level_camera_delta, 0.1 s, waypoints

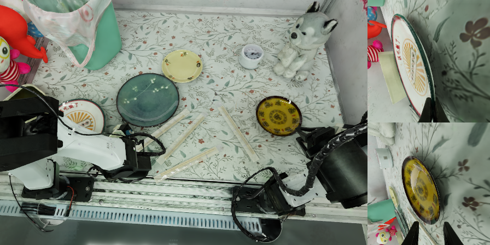R 350 667 271, -34 63 70, 27 78 -57, 30. L -294 694 249, -61 57 55, 41 82 -40, 4. Camera 717, -1 90 43, 100 1 0

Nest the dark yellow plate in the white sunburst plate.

R499500500500500500501 L514472493500501499496
